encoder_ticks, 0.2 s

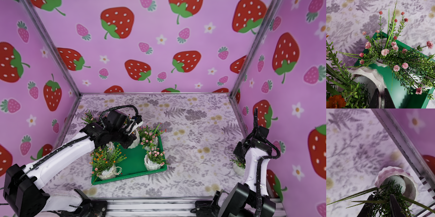R joints -33 66 48 -49 2 2, 215 -450 122, 31 -24 -92, -58 -81 2, 25. L joints -35 79 65 -43 7 11, 280 87 181, 38 -41 -83, -74 -67 0, 9. Camera -122 -57 887, 64 0 -77, 0 -100 0
1672,2801,2598,1488,2066,2070,25,1649,2942,2788,1563,2123,2170,9

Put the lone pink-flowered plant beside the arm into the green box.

1671,2795,2593,1490,2054,2062,25,1649,2942,2788,1563,2123,2170,0
